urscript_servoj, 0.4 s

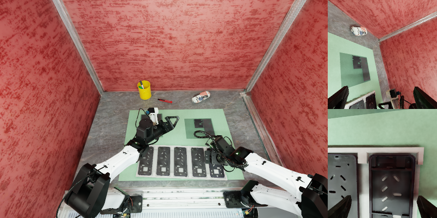R joints 36 66 32 -37 8 39, 198 -194 47, 34 6 -94, -7 -99 -9, 92. L joints -30 80 41 28 19 -60, 339 38 223, 62 -76 -20, -24 -42 88, 94. Camera -86 87 883, 61 -1 -79, -4 -100 -2
servoj([0.6292, 1.1438, 0.5575, -0.6509, 0.1365, 0.6873]) # right
rq_move(8) # right
servoj([-0.5308, 1.3913, 0.7070, 0.4876, 0.3397, -1.0424]) # left
rq_move(2) # left

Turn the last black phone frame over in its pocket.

servoj([0.6292, 1.2225, 0.5619, -0.6602, 0.1456, 0.6946]) # right
rq_move(7) # right
rq_move(0) # left
